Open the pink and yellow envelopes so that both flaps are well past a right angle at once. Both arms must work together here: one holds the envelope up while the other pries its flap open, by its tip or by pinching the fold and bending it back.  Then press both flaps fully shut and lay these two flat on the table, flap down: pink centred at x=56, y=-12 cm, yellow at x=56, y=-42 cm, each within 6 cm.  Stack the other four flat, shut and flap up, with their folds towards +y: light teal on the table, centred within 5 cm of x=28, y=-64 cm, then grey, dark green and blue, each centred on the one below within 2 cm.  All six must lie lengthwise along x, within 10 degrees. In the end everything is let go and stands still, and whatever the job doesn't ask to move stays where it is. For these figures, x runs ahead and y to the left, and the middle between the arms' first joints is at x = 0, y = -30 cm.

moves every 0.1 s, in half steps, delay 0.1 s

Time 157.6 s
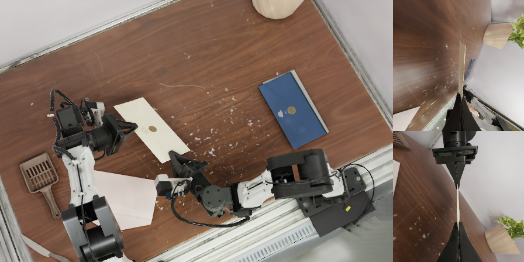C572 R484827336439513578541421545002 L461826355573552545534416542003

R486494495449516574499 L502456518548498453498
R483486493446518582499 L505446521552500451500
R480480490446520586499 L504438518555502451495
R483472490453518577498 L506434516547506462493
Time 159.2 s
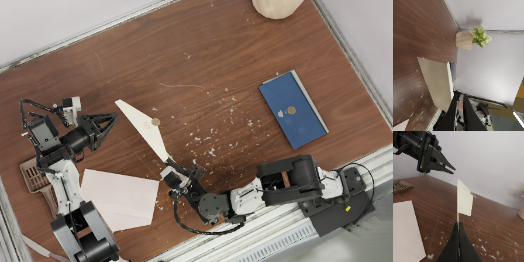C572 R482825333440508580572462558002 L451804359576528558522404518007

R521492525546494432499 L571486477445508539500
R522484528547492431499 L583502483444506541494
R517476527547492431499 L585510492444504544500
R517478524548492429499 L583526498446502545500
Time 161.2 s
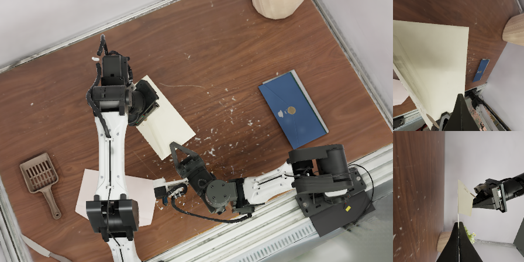C572 R486810338442507581485401498001 L477804362545586523568450554000

R499496509525492459499 L452538446490500507500
R499494509520494465499 L448520446497502508500
R499492512517494473499 L453508449500504507500
R499492512516494474499 L458514453500506507500
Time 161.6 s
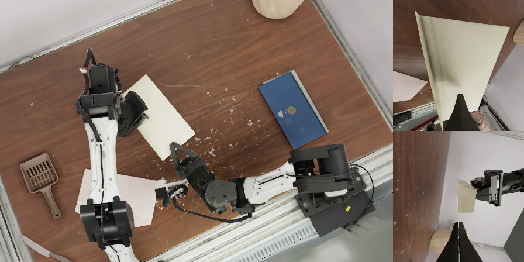C572 R486810338441508581478403494001 L467808355544587522566453558000

R499492512516496474499 L462524450497508505500
R499494509514496478499 L469534451495508504500
R499496504511496481499 L474538454495508504500
R499500502509496484499 L485540460497508505500
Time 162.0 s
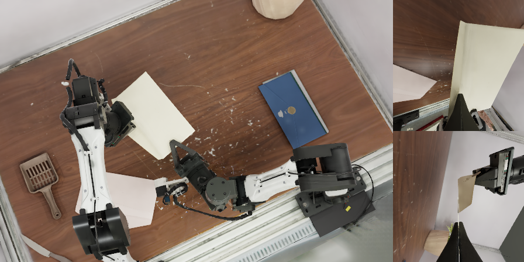C572 R486809340441508580472404489001 L460811350543588522567453558000

R500502500505498489499 L488542465497508505500
R500504500503500495499 L497532473497508505500
L500524480498506503500
L500504480498506503500
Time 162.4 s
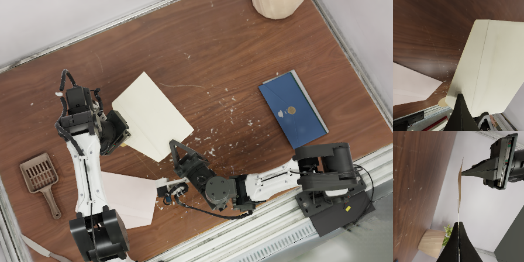C572 R486809340440509580467406486001 L457815347543588522568453557000

L497492476495504504500
L496484475493504503500
L497480476493504503500
L500482476493506503500
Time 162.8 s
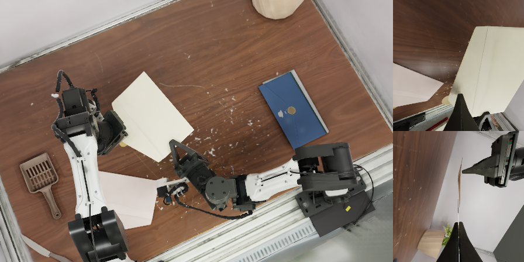C572 R486809340440509580468406486001 L455813347542587524568452556000

L503486472492506501500
R500504500 L504490471492504501500
R500506500 L503488472492504501500
R498506499 L504490473490504503500
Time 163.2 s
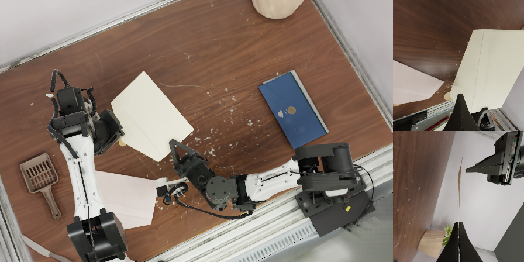C572 R486808340440508580469406486001 L454811346543587524568452555000

R498506499 L506492477492504501500
R498506499 L511498478492504501500
R500506500 L511504478490504500500
L511504478490504503500
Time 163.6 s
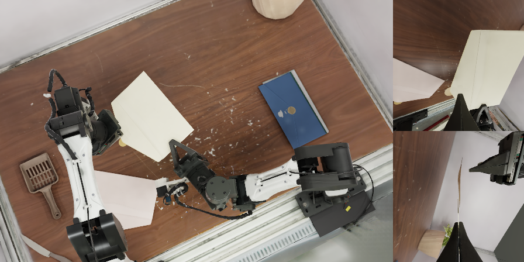C572 R486809340440508580469406486001 L453810346542587524568452555000

L510504480490504503500
L508504481493504503500
L504502488495502504500
L503502492
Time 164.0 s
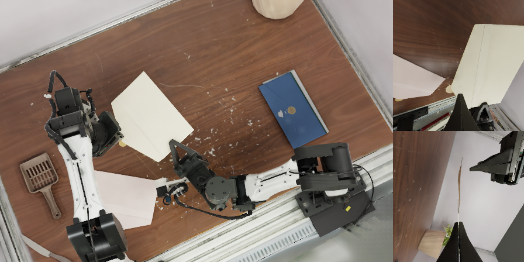C572 R486809340440508580469406487001 L454810344543588521568453556000

L502502494
hold
hold
hold
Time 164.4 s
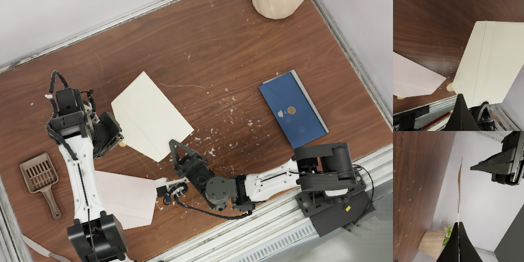C572 R486809340440508580469406487001 L454809343541589520569455556000

hold
hold
hold
hold
hold
